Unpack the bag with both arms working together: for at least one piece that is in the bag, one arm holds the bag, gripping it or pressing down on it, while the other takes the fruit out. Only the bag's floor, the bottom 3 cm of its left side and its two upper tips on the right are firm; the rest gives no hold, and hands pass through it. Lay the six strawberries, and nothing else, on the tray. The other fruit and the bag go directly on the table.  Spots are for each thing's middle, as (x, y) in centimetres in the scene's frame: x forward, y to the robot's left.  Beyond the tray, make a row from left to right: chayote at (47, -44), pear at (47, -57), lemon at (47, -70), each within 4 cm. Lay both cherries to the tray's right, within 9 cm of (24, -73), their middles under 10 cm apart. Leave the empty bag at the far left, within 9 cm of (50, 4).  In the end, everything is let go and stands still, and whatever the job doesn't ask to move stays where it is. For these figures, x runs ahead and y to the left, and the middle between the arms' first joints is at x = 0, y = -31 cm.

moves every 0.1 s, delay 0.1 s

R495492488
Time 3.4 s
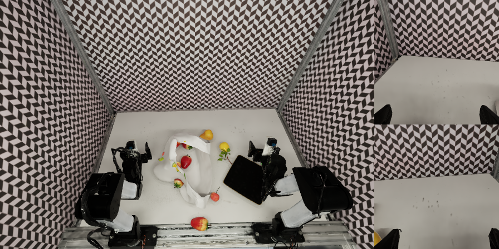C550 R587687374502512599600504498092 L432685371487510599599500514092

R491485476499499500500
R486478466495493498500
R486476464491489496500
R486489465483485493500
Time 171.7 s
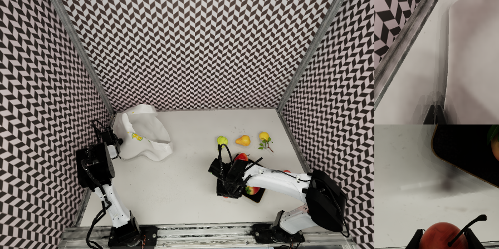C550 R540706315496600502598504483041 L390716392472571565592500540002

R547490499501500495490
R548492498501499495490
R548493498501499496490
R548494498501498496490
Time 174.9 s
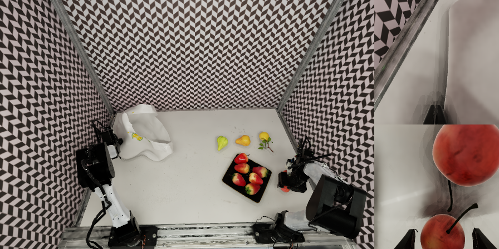C550 R614715325503600501596498472058 L390716392472571565592500540002

R499506501
R498505500
R499503501
hold
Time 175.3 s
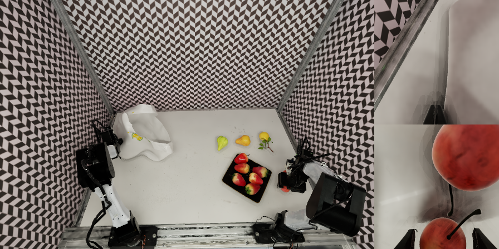C550 R614717325502600500596498472058 L390716392472571565592500540002

hold
hold
hold
hold
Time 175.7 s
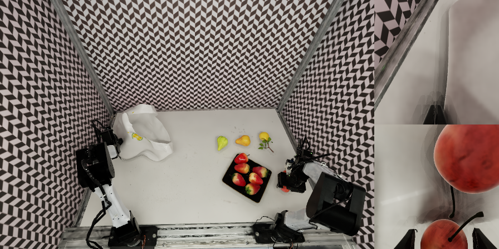C550 R614717325501600501596499472058 L390716392472571565592500540002

R499485498 L500501499500500500529
R498470497501500500500 L500501499500500500529
R497457495504500498511 L501499502502500498519
R496448494507499497511 L502496505504500497500
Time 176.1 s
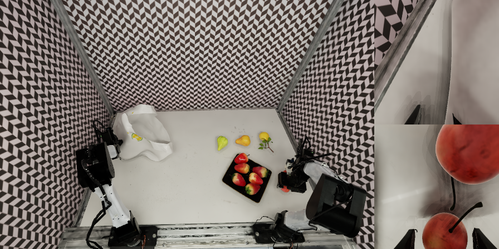C550 R613716324501600500596499472058 L390717390470573562592504540029

R493449488507499497506 L502495506505500497500
R490452484505499498522 L502495506505500497500
R489453483504499498522 L501495506504500498500
R490453483503499498511 L501496505504500498500
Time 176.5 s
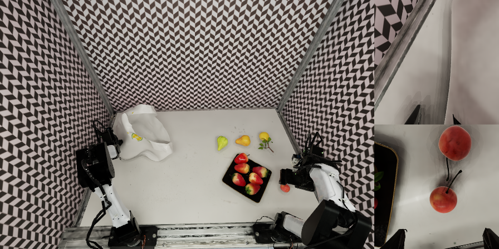C550 R612699323505599510596498473085 L390717390471573562592503540029

R490458484 L500497504
R490464484 L500497502
R492478487 L502486495
R495487491 L504473488
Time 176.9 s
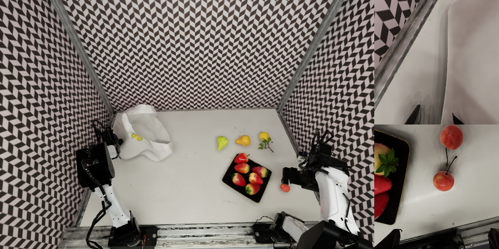C550 R610688320507599514596497472090 L390716391472571564592501540029

R497493494 L506462479500500500521
R499493498 L506450475501500501521
R500492500 L506450473501500501511
R500492501 L507461466499500501540
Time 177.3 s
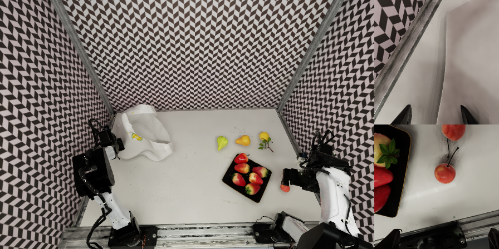C550 R609686317505599510596498472090 L392706386472570565592500540050

R501493501 L509472461497500500540
R501495501 L509480461496500500520
R501498500 L507484469497500500500
L506486474
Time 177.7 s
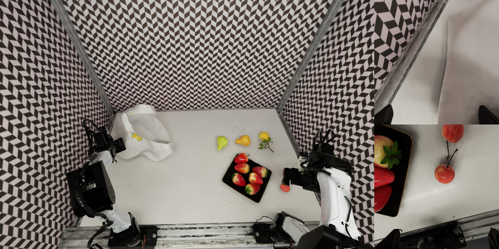C550 R609684317506599512596497473090 L394697377471570566591499541089

L505489477
L505490479
L504489482
L503490484
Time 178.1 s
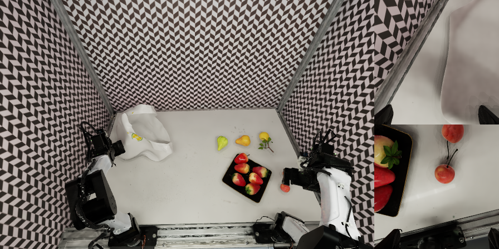C550 R609684317506599512596497473090 L396694371471570565591499542089

L503491485
L503493487498502501500
L503493488498502501500
L503493488
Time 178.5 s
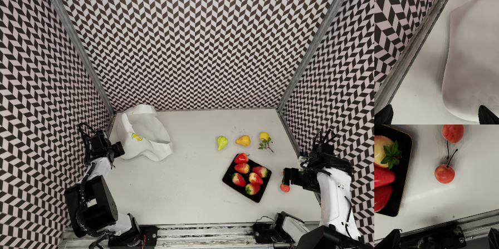C550 R609684317506599512596497473090 L396693368471571565591499542089

L503493488
L502493490
L501494493
L501495494
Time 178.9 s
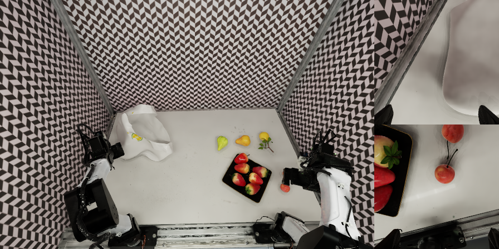C550 R609684317506599512596497473090 L397692366472571565591498541089

L501495495
L501495495
L501495495
L501495496
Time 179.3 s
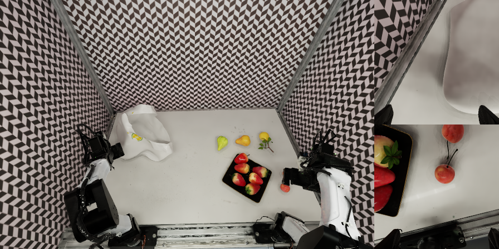C550 R609684317506599512596497473090 L397692365472571564591499541089

L501497498
hold
hold
hold
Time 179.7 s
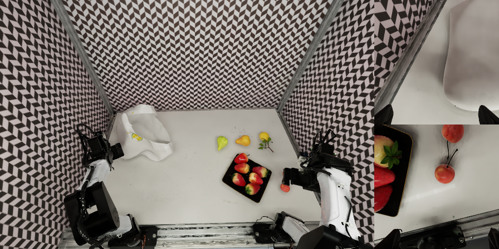C550 R609684317506599512596497473090 L397690365472571564592500540089

hold
hold
hold
hold
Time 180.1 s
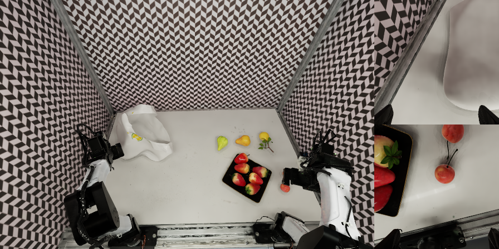C550 R609684317506599512596497473090 L397691364472571564592500540089

hold
hold
hold
hold
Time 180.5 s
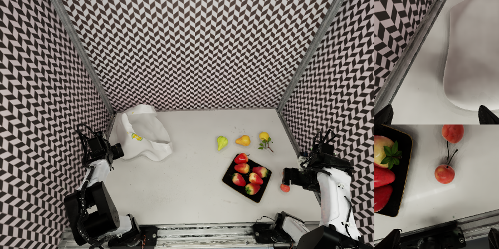C550 R609684317506599512596497473090 L397691364472571564592500540089

hold
hold
hold
hold
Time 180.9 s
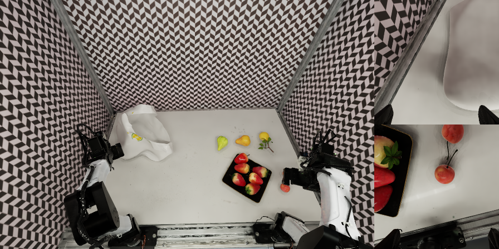C550 R609684318506599512596497473090 L397691364472571564592500540089

done
